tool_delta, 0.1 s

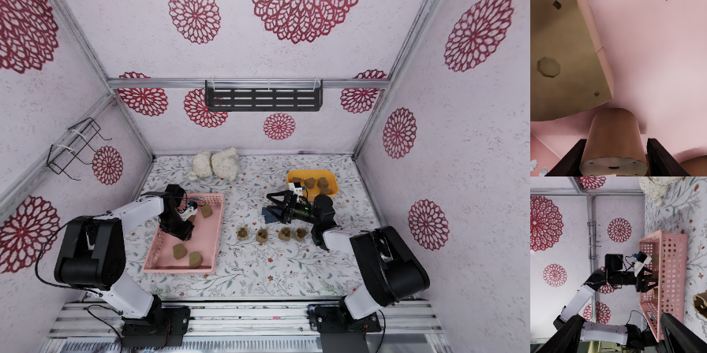R 19 605 381, -94 1 33, 1 100 -1, 71. L -336 771 334, 0 100 -3, 92 -1 -38, 52. Camera 799, 0 77 64, 100 0 0

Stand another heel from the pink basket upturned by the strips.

R500500500500500500501 L503499504501502500478
